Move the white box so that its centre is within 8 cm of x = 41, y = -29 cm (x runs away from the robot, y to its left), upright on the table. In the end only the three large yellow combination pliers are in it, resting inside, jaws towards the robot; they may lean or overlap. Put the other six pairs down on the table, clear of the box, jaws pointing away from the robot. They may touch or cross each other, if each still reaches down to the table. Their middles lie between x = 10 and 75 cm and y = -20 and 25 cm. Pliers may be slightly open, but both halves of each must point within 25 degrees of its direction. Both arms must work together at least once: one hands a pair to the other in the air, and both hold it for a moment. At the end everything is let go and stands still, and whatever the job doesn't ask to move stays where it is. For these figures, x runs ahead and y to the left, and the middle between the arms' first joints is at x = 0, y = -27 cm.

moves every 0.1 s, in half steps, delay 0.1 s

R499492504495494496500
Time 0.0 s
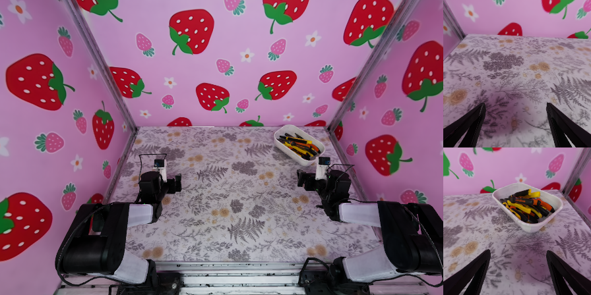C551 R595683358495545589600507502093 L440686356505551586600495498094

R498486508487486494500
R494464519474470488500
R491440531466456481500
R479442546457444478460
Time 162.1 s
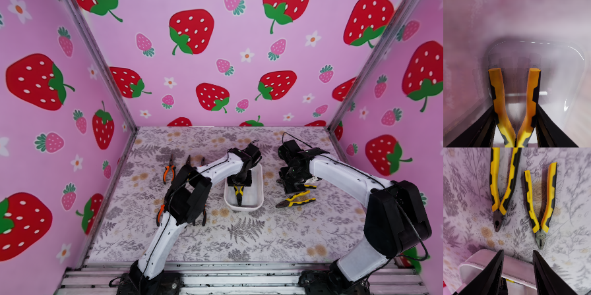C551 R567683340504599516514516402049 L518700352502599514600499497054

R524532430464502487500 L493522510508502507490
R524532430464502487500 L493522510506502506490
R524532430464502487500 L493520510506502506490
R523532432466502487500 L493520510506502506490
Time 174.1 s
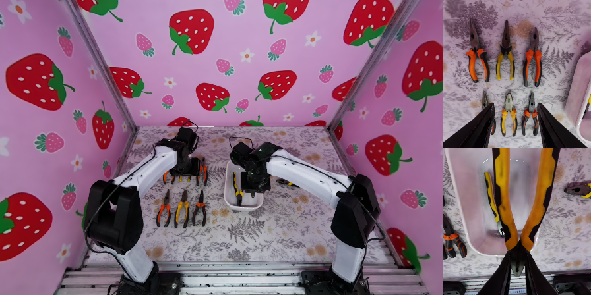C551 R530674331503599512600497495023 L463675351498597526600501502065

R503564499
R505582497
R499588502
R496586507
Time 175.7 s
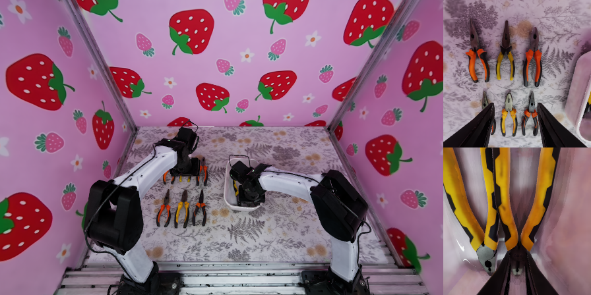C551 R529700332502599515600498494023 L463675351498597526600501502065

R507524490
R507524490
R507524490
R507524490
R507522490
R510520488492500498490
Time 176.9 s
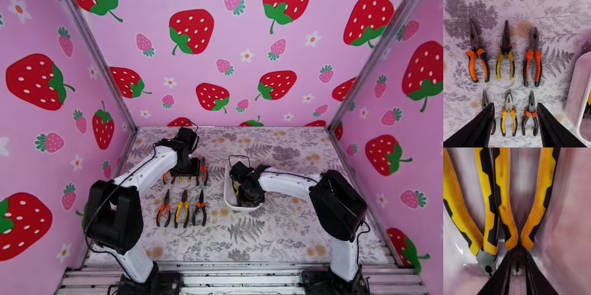C551 R529701333502599516600499494023 L463675351498597526600501502065

R504504493492500498510
R502496492491500495500
R502460492491500495500
R503422490490500497500
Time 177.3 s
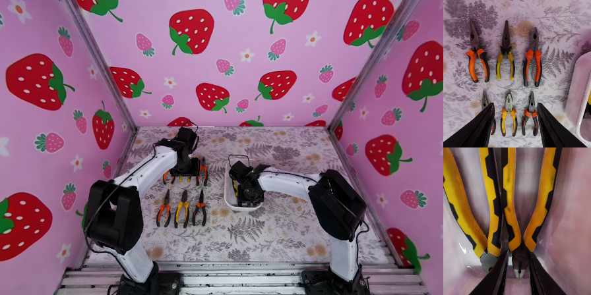C551 R528701334502599517600499494034 L463674351498597526600501502065

R507394490492502498500
R510378486494504500500
R521380488496514501516
R529390488496524501516
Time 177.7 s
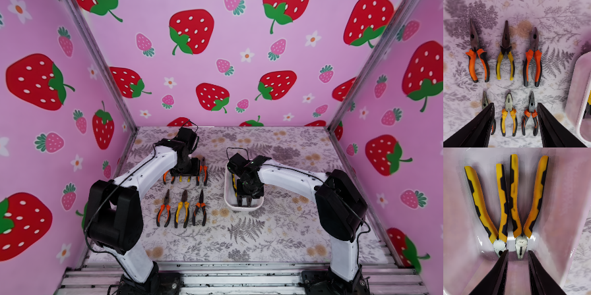C551 R527690335503599515600498494037 L463674351498597526600501502065

R544416493496542501509
R556438501494556500500
R567454508495570503500
R567460514497578503500
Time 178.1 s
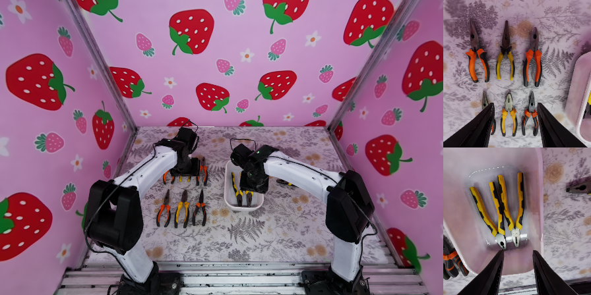C551 R532681336505599513597498477049 L463674351498597526600501502065

R566466516499584504500
R563466520501586504500
R561470519501586504500
R561474519499586504500
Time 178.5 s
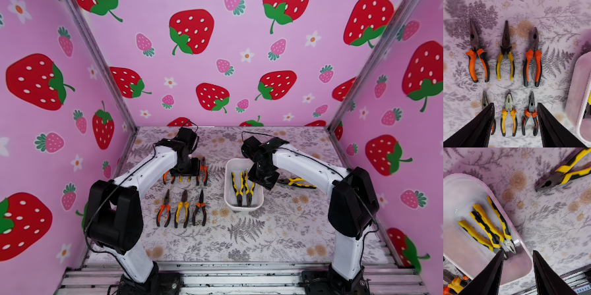C551 R541679341508599510581499441049 L463674351498597526600501502065

R562478517497588503500
R562484517495588503500
R561490513493588502500
R560494510492586504500
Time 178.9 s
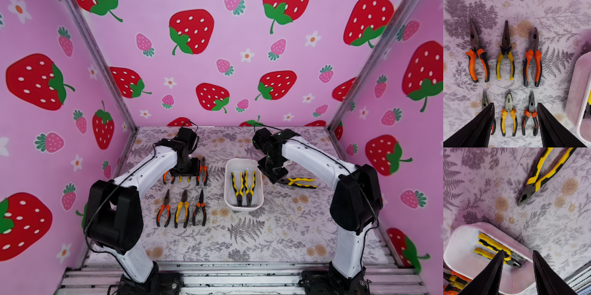C551 R551676347510599509550503413049 L463674351498597526600501502065

R558496508492582504500
R556496509492580504500
R552510508492566504500
R548524507491554503500
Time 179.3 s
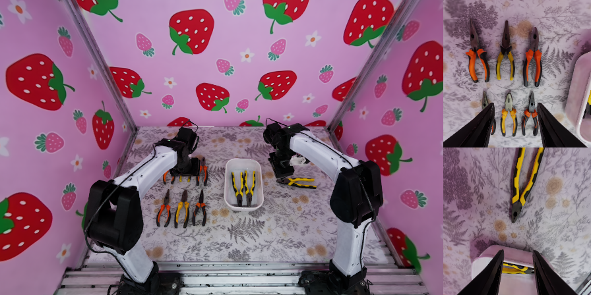C551 R559677352511599505517503402049 L463674351498597526600501502065

R547542504491536503500
R544558507492522504500
R535556502493512502500
R526548504495508503500
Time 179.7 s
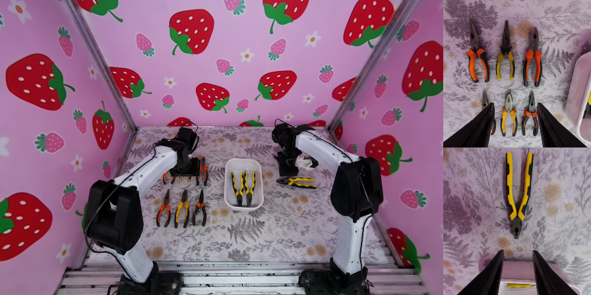C551 R569684355511599501495502400049 L463674351498597526600501502065

R512526502497504503500
R506512495
R501504490495500503500
R502504486493500502500
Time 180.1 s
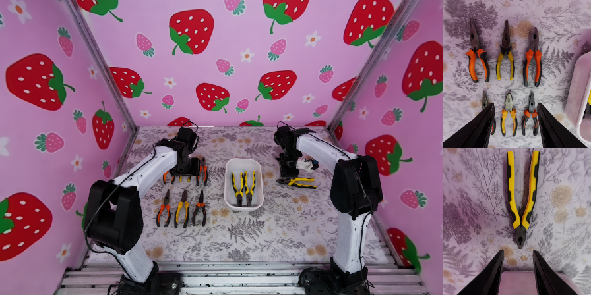C551 R571688357511599502493503400049 L463674351498597526600501502065

R503502484491500501500
R503502482491502501500
R503502482491502501500
R503502482491502501500
R503502482491502501500
R503502482491502501500
R503502482491502501500
R503502482491502501500
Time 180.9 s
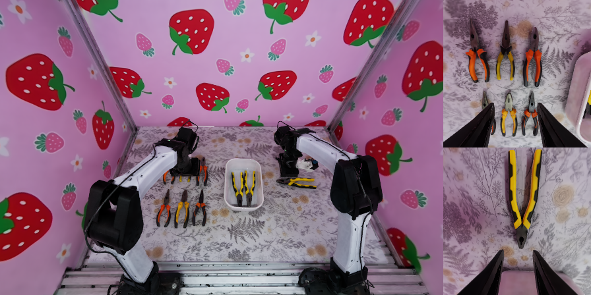C551 R571688357511599503493503400049 L463674351498597526600501502065

R503502484491502501500
R502502486494500500500
R501502490
R500500492
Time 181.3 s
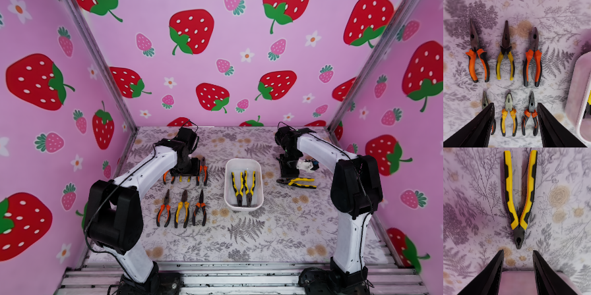C551 R571688356510600501493501400049 L463674351498597526600501502065

R500500492
R500502492
R500500492
R500500492
R500502492
R500500492
R500500492
R500500492
R500500492
R500506492
R500510492
R502522494
R500530500
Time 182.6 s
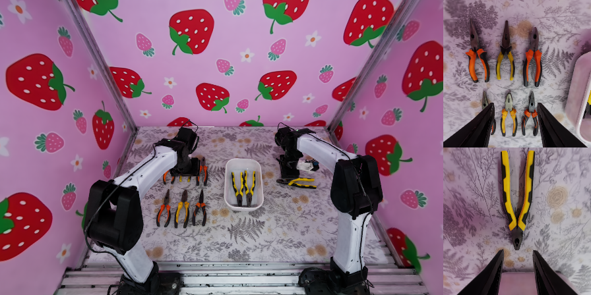C551 R571689355510599499493500400049 L463674351498597526600501502065

R500538506
R499540510
R500540513506500502500
R500536515508500502500
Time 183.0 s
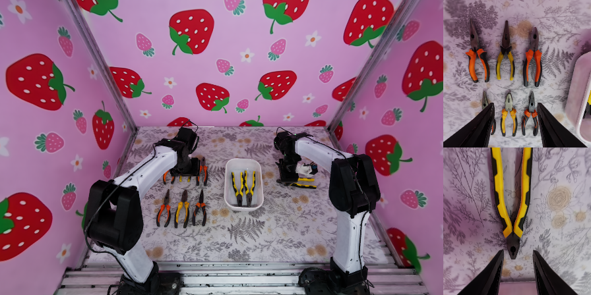C551 R572695354511599497493497400049 L463674351498597526600501502065

R500526515508500502500
R499522516508500502500
R497520516506500502500
R498522514
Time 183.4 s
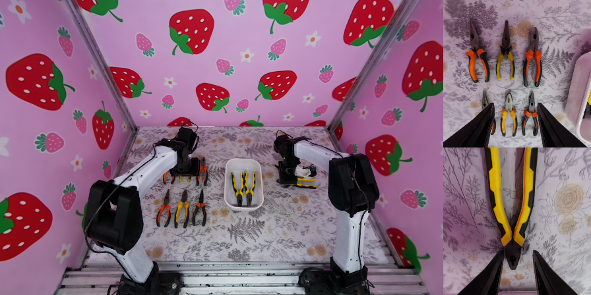C551 R572699354510599498493499400049 L463674351498597526600501502065

R499522510
R500516508
R500514508
R499514510
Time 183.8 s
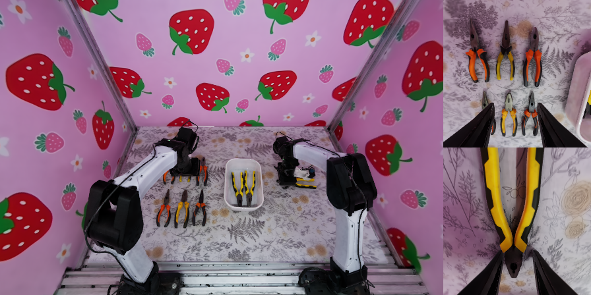C551 R572702354510599498493498400049 L463674351498597526600501502065

R499514510
R499514510
R499514510
R499514510
R499514510
R499514510
R499514510
R499514510
R499514510504500501460
R499514510504500501460
R501514503502500501470
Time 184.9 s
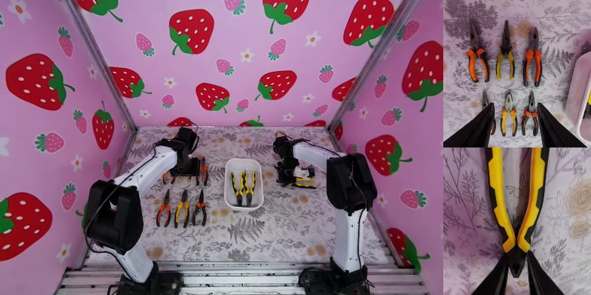C551 R572702356510599500493500400027 L463674351498597526600501502065

R501514498500500500478
R501514498500500500478
R501514498500500500478
R501514498
R501514498
R501486496500492500490
R501460496500484500490
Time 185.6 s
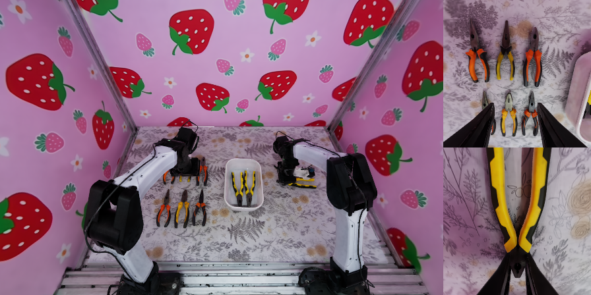C551 R572702356510600500493501400023 L463674351498597526600501502065

R500426494500474500490
R497394495503468499490
R487372496506460500490
R477360501513454500490
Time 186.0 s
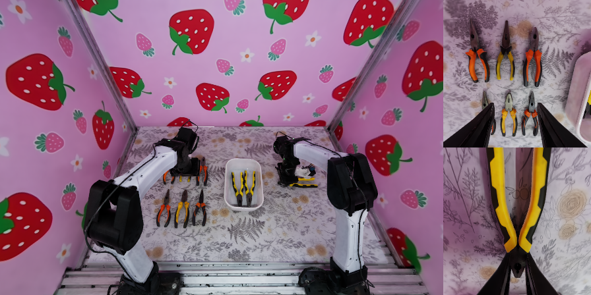C551 R572698353510599495504495400023 L463674351498597526600501502065

R456376493515442500490
R441398482511434497490
R427424473509428497490
R418436473511424497490
